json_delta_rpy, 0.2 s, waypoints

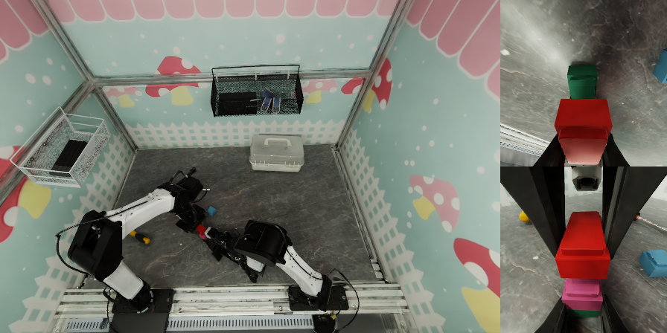R 221 103 19, 52 82 -24, 84 -54 0, 31. L 238 129 74, -11 -22 -97, 82 -57 3, 31. Camera -100 -79 898, 62 0 -79, -1 -100 -1

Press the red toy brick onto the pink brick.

{"right": {"position": {"x": -0.3, "y": -0.3, "z": 0.3}, "rotation": {"roll": 0.0, "pitch": 0.1, "yaw": -0.2}, "grip": 0.00}, "left": {"position": {"x": -0.8, "y": -1.7, "z": -6.7}, "rotation": {"roll": 0.6, "pitch": 0.9, "yaw": 1.3}, "grip": 0.00}}
